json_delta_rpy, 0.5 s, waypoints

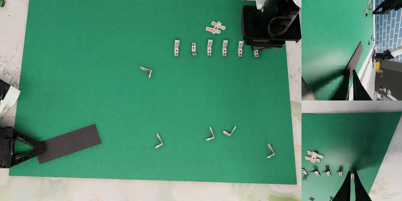R 398 -289 23, -1 0 -100, -5 -100 0, 7. L 197 132 19, 8 -85 -52, -19 -53 83, 6. Camera 1 -3 854, 32 -8 -94, -4 -100 7

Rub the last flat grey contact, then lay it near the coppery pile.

{"right": {"position": {"x": 0.4, "y": 0.0, "z": 3.7}, "rotation": {"roll": 0.4, "pitch": -0.3, "yaw": 0.5}, "grip": 0.20}, "left": {"position": {"x": -4.2, "y": 0.6, "z": -4.0}, "rotation": {"roll": 0.8, "pitch": 1.6, "yaw": 0.1}, "grip": 0.08}}
